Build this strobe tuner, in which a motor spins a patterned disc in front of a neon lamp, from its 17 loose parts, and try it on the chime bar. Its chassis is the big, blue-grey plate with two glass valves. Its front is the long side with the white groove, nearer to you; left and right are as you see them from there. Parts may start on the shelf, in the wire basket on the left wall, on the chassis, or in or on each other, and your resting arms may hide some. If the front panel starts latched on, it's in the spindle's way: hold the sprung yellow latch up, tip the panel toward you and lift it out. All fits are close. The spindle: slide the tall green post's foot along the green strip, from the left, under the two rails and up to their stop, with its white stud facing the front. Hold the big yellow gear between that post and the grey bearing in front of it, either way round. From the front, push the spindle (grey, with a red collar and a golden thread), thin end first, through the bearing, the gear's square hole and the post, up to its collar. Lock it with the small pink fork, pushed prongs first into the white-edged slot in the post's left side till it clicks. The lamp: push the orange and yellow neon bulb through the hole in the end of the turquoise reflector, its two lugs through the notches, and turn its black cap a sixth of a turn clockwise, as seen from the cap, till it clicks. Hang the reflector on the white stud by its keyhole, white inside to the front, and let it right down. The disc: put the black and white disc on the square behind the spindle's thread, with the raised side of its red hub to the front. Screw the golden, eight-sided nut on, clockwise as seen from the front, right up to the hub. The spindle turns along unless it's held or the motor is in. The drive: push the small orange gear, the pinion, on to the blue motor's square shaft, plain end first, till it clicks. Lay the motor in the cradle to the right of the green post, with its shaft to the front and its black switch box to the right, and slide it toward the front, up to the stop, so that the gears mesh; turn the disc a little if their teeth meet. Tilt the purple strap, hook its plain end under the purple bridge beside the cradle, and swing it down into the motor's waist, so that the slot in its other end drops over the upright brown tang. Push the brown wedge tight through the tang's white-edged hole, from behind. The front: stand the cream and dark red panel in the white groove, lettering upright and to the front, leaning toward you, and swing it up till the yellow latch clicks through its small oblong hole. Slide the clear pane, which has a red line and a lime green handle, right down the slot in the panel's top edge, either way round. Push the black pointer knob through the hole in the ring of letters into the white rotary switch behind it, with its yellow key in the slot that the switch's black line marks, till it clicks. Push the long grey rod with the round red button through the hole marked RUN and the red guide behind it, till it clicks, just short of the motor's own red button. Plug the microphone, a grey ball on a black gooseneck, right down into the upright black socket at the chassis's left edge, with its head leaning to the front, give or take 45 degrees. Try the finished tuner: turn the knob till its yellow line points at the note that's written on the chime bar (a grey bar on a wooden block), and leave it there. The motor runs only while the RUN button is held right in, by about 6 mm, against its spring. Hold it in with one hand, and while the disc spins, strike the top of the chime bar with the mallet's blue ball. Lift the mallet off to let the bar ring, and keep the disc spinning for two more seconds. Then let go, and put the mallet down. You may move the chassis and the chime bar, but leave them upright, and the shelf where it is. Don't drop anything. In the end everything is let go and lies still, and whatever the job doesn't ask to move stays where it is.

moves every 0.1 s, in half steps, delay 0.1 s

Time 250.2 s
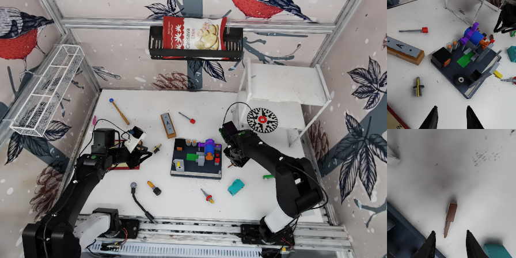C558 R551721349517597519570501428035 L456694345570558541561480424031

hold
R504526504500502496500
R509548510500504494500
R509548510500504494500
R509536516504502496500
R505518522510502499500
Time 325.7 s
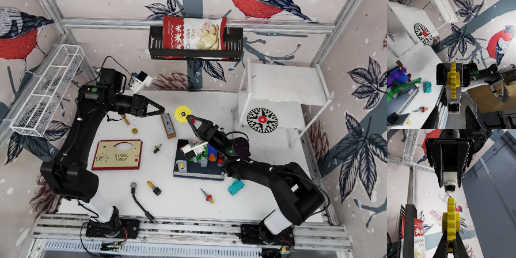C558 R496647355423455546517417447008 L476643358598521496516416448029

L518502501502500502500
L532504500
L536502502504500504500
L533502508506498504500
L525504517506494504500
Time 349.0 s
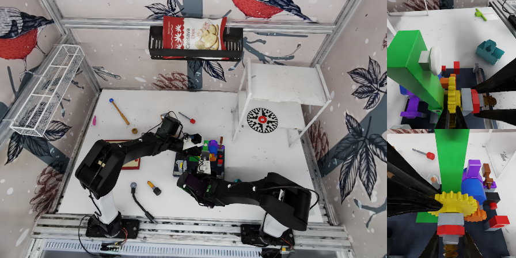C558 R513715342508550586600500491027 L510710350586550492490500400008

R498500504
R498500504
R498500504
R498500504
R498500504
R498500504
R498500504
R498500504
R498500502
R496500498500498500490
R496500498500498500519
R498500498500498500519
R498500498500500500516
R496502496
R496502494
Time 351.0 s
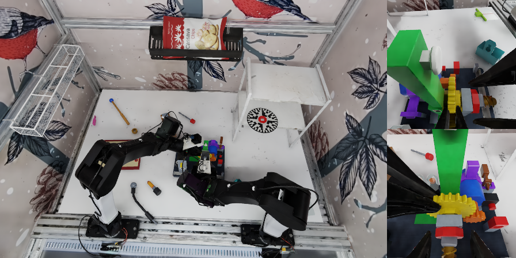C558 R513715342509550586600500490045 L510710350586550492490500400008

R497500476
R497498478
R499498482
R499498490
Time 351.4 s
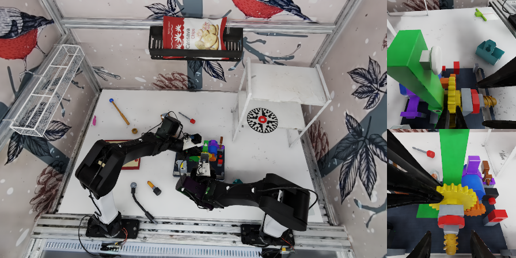C558 R513715339508550586600499491045 L510710350586550492490500400008

R500496492
R498496492
R498496492
R498496494
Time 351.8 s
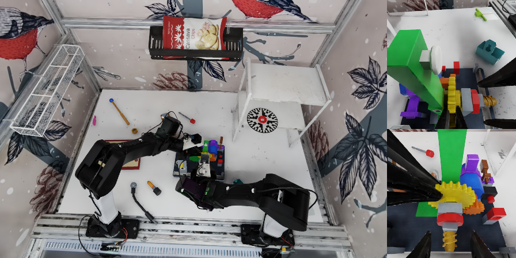C558 R513715339509550586600499490045 L510710350586550492490500400008

R500496496
hold
R500496500
R498496500
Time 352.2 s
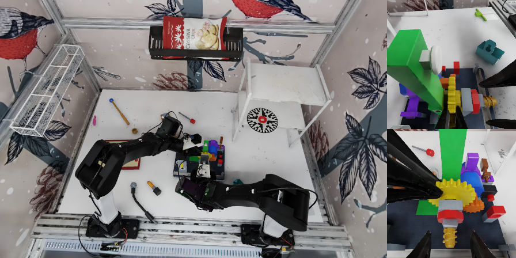C558 R513715338509550586600499490045 L510710350586550492490500400008

R498496500
R498496500
hold
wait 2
R500500500500498500460
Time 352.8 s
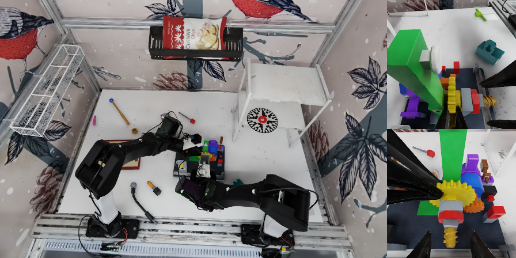C558 R513715338508550586600500490045 L510710350586550492490500400008

R500500500500498500460
R500500500500500500477
R500502500500500500487
R500502502500500500487
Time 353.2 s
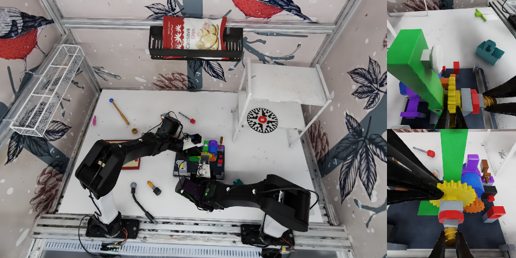C558 R513715338508550586600500491014 L510710350586550491490500400008

R500502502500500500487
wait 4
R502500506
R505500512500498498490
R503500510
R500500508
R500500508
R500500508
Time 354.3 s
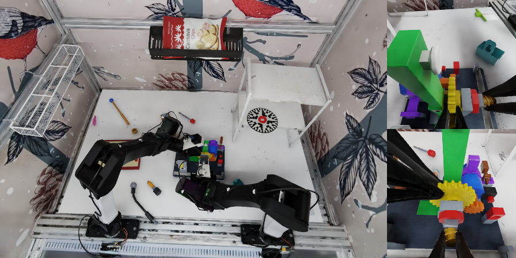C558 R513715338508550586600498492014 L510710350586550491490500400008

R500500508
R500500508
R500500508
R498500508
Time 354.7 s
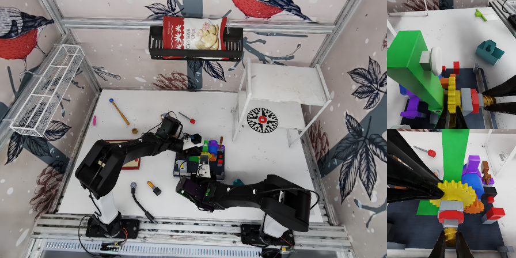C558 R513715338508550586600497493014 L510710350586550492490500400008

R500500508
R498500508
R498500508
R498500508
R498500508
R498500502500500502490 L500500500
R498500498500498500490 L498500502
R498500498500498500518 L498500502500500500514
R498500498500498500518 L498500502500500500506
R498500498500500500515
R504504496 L498500504
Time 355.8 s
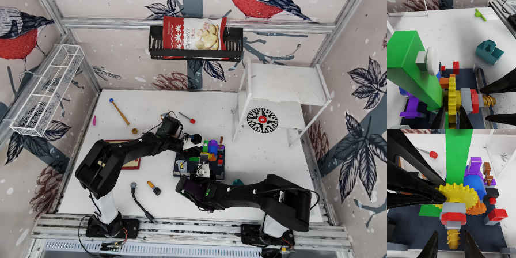C558 R512714339506549587600499493030 L510710350586550491490500401014

R506504496 L498500504
R506504496 L498500504
R506504496
R502488472 L484492503
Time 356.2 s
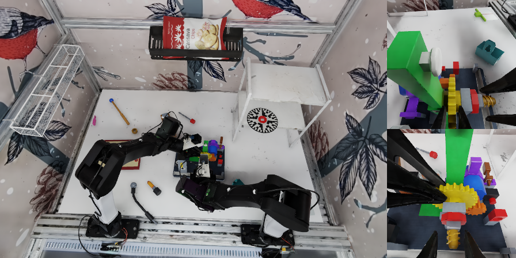C558 R512715338507549587600498493031 L510710350586550491490500401014

R499474448498498498500 L472486504
R523458453496486504500 L460476504
R550448469495476510500 L454466505
R551466487494480506500 L468464500
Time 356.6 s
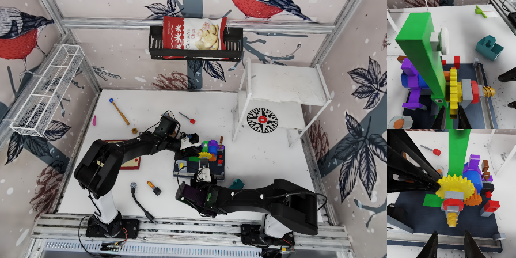C558 R516709332501550586600501498031 L505709351585551492491499400014

R546480497492470504500 L484472495
R536490500488458503500 L494482492
R548494501486454503500 L468486504500490498522
R536480504488452507500 L441486515502480496522
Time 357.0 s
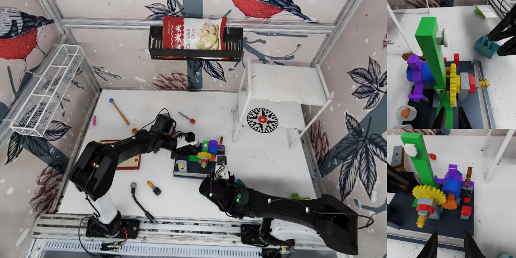C558 R530704333491553585600506507031 L503708351585551492491499400023

R512486501490450505500 L425486522502472496512
R510496499488446501500 L420486530502466496500
R512502497488444501500 L422488532504464496500
R512500495488446503500 L426492532502466498500
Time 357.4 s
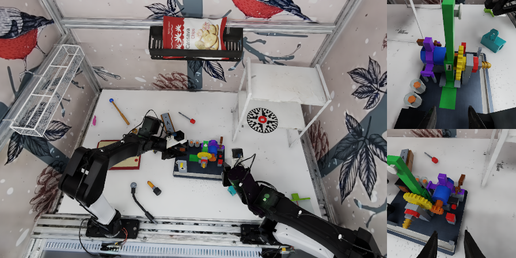C558 R537699336479554582598510519031 L491708353586551502504499400035

R508500494488440505500 L424494536504462500500
R506496494488436507500 L420494538504460500500
R500490494490438509500 L426498534504462500500
R494472494495434514500 L422496536504460500500
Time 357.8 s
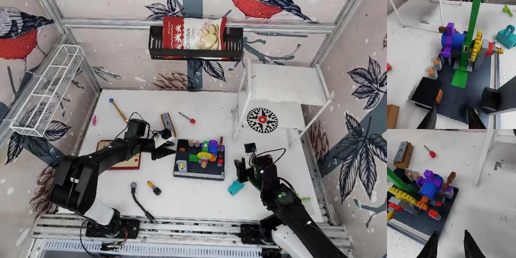C558 R549700338469559575595512529031 L479708356585550518521498402035

R494460498497430518500 L420498538504458500500
R496460498501436518500 L428498534504462500500
R500458496501436518500 L424498536504460500500
R502458492501434520500 L420500536504458500500
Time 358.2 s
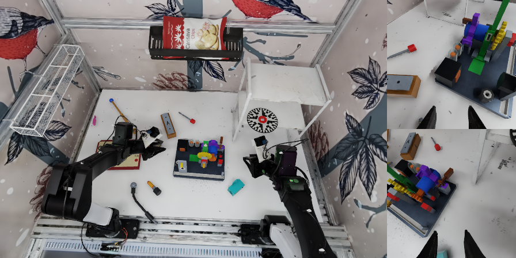C558 R556699340453564561586519547031 L466709360579550534541498409035

R502458492503442520500 L428498532504462500500
R485466489507454520500 L424498534504460502500
R467476480509464518500 L420498536506458502500
R465478482509474516500 L428498534504462502500
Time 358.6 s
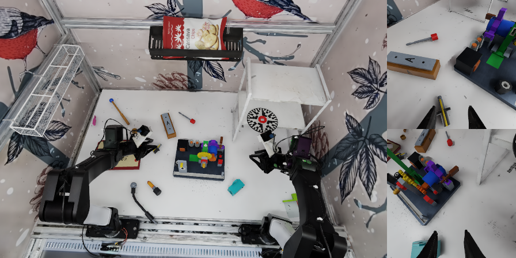C558 R560696340442563551576522560031 L454710364571551548557498418035

R471478492507482516500 L424502534504460500500
R476478495507486516500 L420500536506456500500
R478478499507488516500 L428500532506462502500
R482482501505490514500 L424498534506458502500
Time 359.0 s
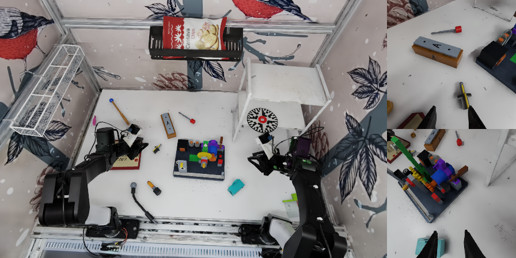C558 R558695339438561549573523565031 L443713367561552560571497430035

R486486501503494510500 L418496539508456502500
R490490501502496508500 L426498532506460502500
R494494498 L420500534506458502500
L414504539506456502500
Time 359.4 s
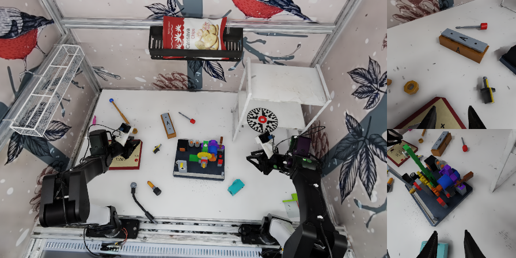C558 R557693339434558548570525567031 L433713371550551570582499443035

L422506534504460500500
L418512535504456500500
L414512537504454500500
L422510532504458500500
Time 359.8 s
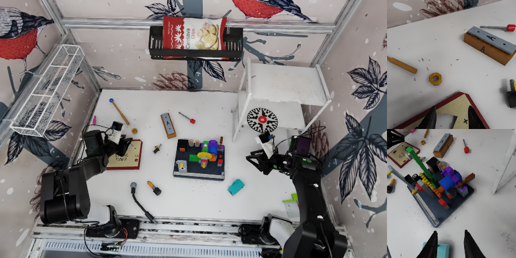C558 R557693339433557547569525567031 L423715375536552578591499458035

L414510535504456502500
L408506539506454502500
L416504537506458502500
L410500543508456502500
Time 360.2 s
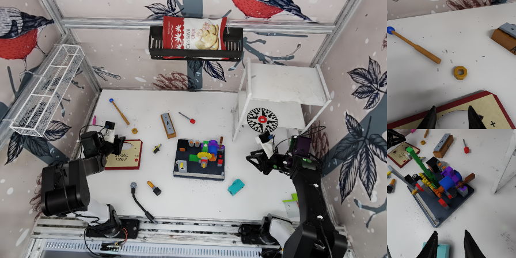C558 R557693339433557547569525567031 L414719377524554581596498473035

L405490549512454503500
L407486551514456503500
L403488549512454503500
L399490552512452503500
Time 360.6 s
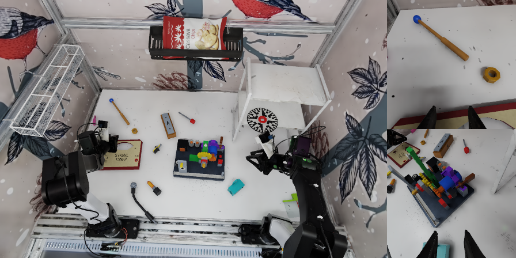C558 R556693339433557548569525567031 L403723381509555583600498491035

L403488549512456505500
L398490548512454505500
L400490546512454505500
L402490545512456503500
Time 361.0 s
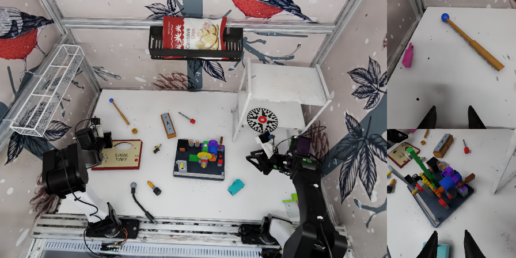C558 R556693339433557548569525567031 L390725388492555583599499511035

L422486534512464503500
L434486532512470503500
L442488531510474503500
L444490533510476503500
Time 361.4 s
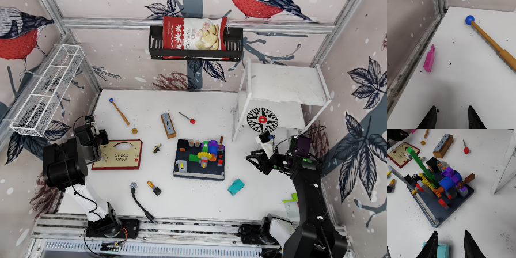C558 R557693339433557548569525568031 L383727392482554582598500522035

L448490529510478503500
L453490523510480503500
L455490521510482503500
L457486520510482503500
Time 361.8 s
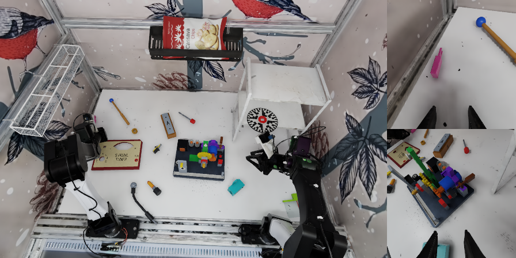C558 R557693339433557548569525567031 L380729394478555581596500527035

L457484522510482503500
L459486522510484503500
L463488518510484503500
L467490512508486504500
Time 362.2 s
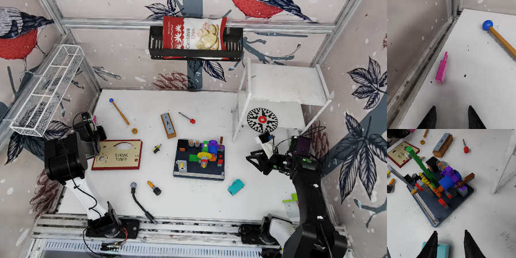C558 R557693339433557548570525567031 L377729397475554581596500529035

L470486510510488503500
L472482510510488503500
L472482510510490503500
L474482509510490503500
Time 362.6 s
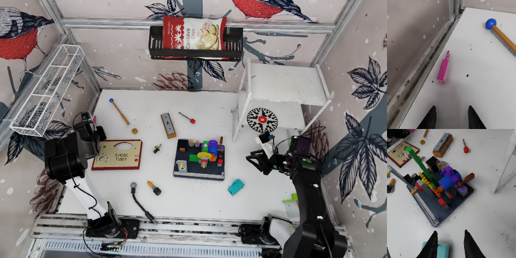C558 R557693339433557548570525567031 L377729396475554580595500530035

L478484509508492504500
L486488507506494504500
L492494504
hold
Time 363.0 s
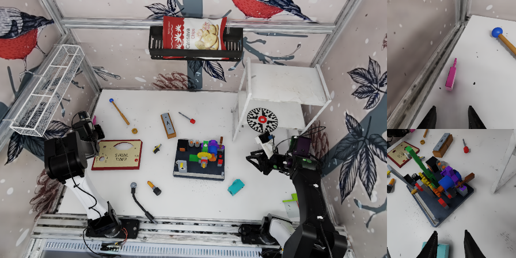C558 R557693339433557548570525567031 L374727398470550581594500534035

hold
hold
hold
L497500510486500495490
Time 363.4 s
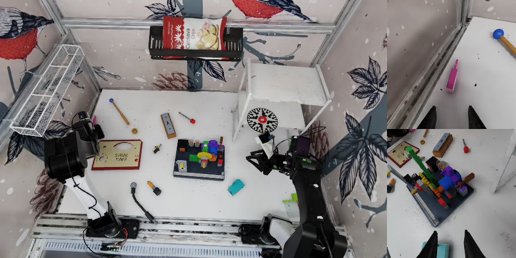C558 R557693339433557548570525567031 L373727398470550581594500535035

L493498518471502490490
L489500525459502484494
L495518512447502481500
L504550496451502483500
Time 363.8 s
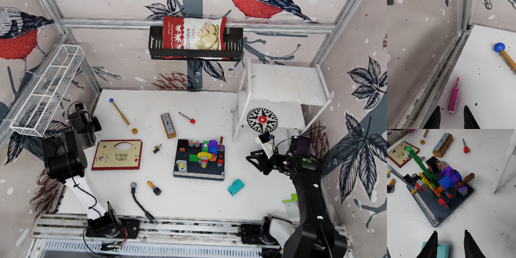C558 R557693339433557548570525567031 L369719407471555578594500535026

L513578483457504484500
L517590473465504488500
L515574479473504491500
L510544493486504497500
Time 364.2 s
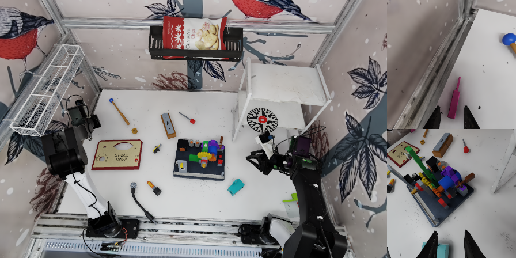C558 R557693339433557548570525567031 L370728406475568569594499535026

L504524506492504498500
L503520510494504500500
L503522510494504500500
L504524506494504498500
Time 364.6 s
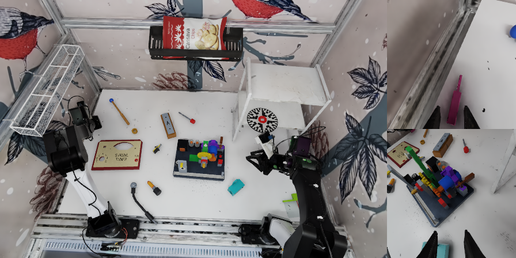C558 R557693339433557548570525567031 L369731408475569568594499535026

L504524506494504500500
L506518504494504500500
L506512504494504500500
L508508502
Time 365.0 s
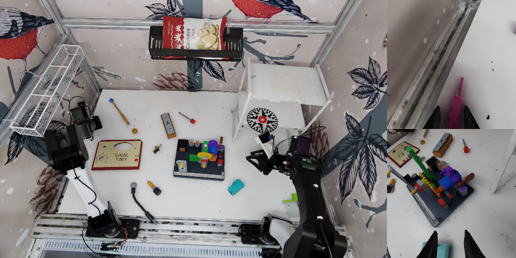C558 R557693339433557548570525567031 L368733409475569568594499535026

L508506500496504500500
L510510493494504500500
L512512493494504500500
L512512493494504500475
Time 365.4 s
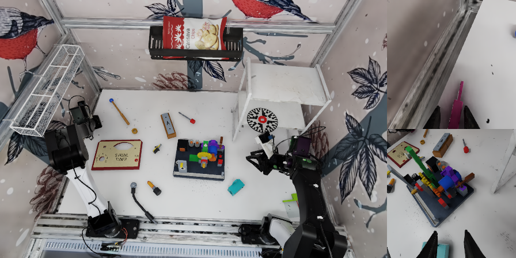C558 R557693339433557548570525567031 L368732410475569568594499535026

L510512493494504500475
L508512492494502498491
L506512492494502498492
L506512492496502498492
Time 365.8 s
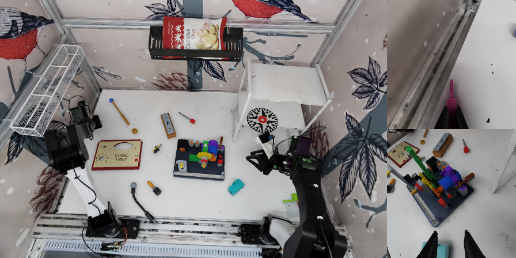C558 R557693339433557548570525567031 L368732410475569568594500534009

L506512492
L506488492
L506466492
L504468492
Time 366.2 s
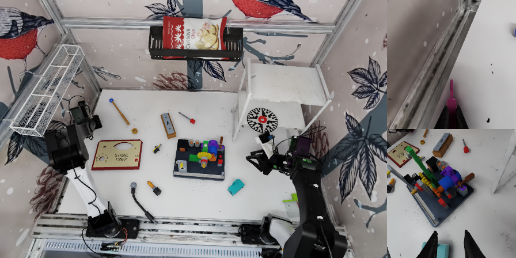C558 R557693339433557548570525567031 L368732410475569568594500534009

L504468492
L502468496
L502468500
L500468500
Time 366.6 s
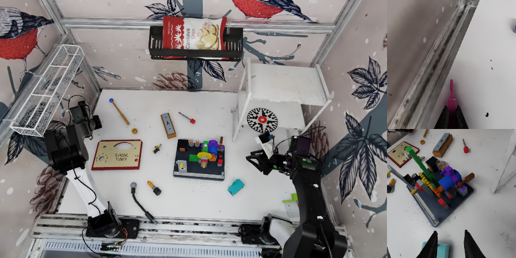C558 R557693339433557548570525567031 L368732409476571566594500534009

L500468502
L500470504
L498470508506500502492
L497470512508500504492
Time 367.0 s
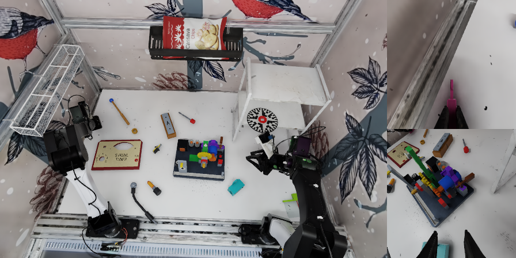C558 R557693339433557548570525567031 L369732407477573564594500534009

L495474512508500504492
L495482512506500502492
L495488510
L496492508
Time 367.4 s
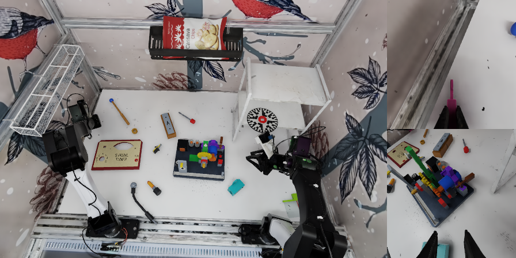C558 R557693339433557548570525567031 L369729408476572566594500534009

L500498504
hold
hold
R482508493507494488500 L506478500502502500492
R465514486515490475500 L512458497502504500492
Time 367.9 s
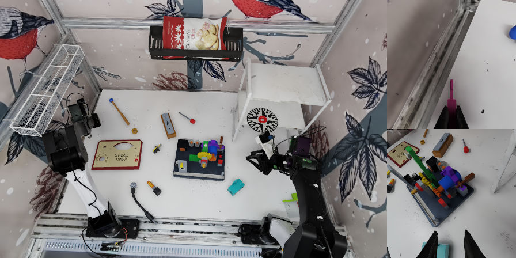C558 R556694339434558548570524567031 L369728409476571566594500534009

R457518482520488467500 L537452486502516500492
R463514490522492465500 L565458472498528500492
R480514501518498471500 L572482466494532498492
R482516505518498471500 L584508455488538497492
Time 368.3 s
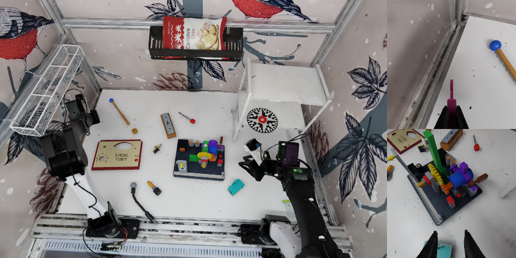C558 R548696334438563547565507576031 L374716408480567572597501525009

R480516505520498469500 L587522451486540497492
R480512505520498471500 L581524451486536497492
R480508507522500471500 L583516451488540497492
R480508509524500469500 L588510453490542497492
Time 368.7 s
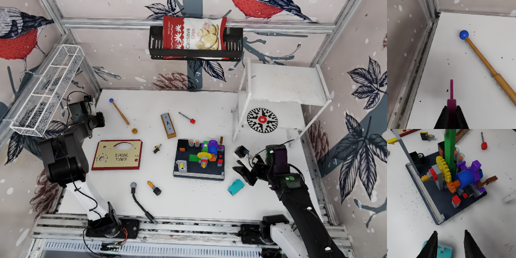C558 R543699331443567548560495579031 L384716404492568573599501510009

R480508509523502473500 L578514454490538497492
R481506511524502471500 L583518451490540497492
R481506513528502468500 L587522449490542497492
R483502513527502474500 L579526452488538497492
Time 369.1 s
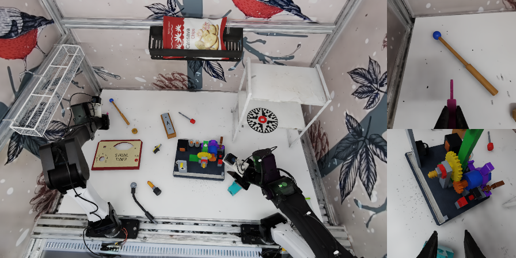C558 R536702328450571550552478583031 L396713399506568573599502489009

R483500515529504472500 L583522449488540497492
R481498515531504472500 L587522447488544497492
R479494515527504476500 L577524448488538497492
R479498515529504476500 L583526445488540497492
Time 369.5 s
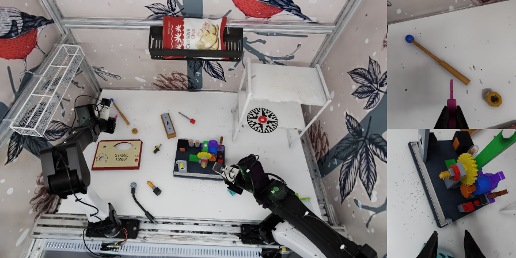C558 R531704325456572555542463583031 L408711395519568571596503471009

R477498515531504474500 L587528441488542497492
R477498513527504476500 L577530446488538495492
R475498515527504476500 L581528443488540495492
R473494518531504476500 L585528441486542495492
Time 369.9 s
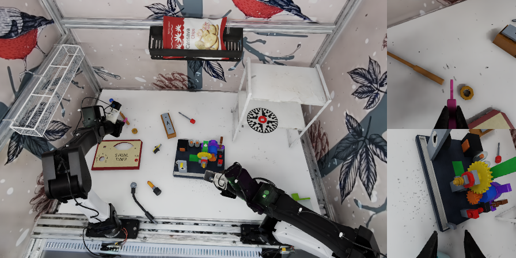C558 R527707324465573558532451581031 L419711391532568566589504454009

R473490516529502480500 L575530442486538497492
R469486514531502480500 L581530439486540497492
R467484514533502480500 L585532435486542497492
R467484514529502482500 L575532440486536495492
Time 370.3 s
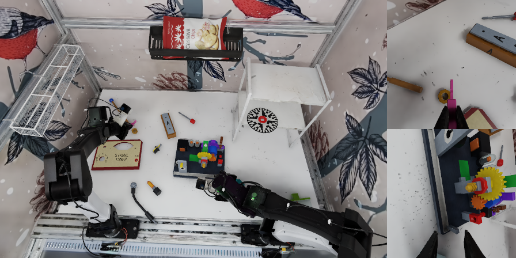C558 R522711321472573563518440578031 L430710387542569559579505438009

R463478514531502484500 L581530437486538495492
R457472516533500484500 L583530435484540495492
R457470512531500486500 L575528438484538497492
R459474512531500484500 L579528436484540497492
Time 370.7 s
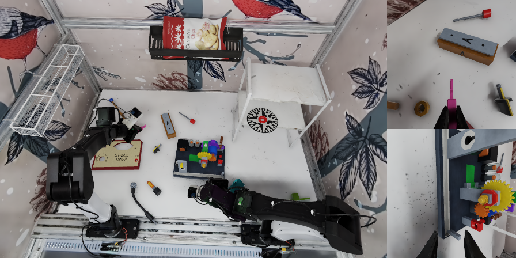C558 R517714319478570568505432573031 L442711382552570549566505425009

R459476510533498482500 L581524437486540497492
R458478508531498484500 L573520442486536495492
R471476512526500491500 L577518442486538495492
R483470517520504499500 L579516444486538497492
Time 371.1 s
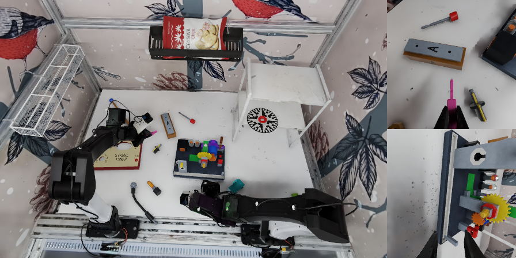C558 R512715318482566573495426567031 L454712375560570538550504414009

R489468519516504503500 L575516448488536497492
R487470517514504503500 L579520446486538497492
R487472515512504503500 L579526444484538497492
R489472515512504503500 L575528446482536499492
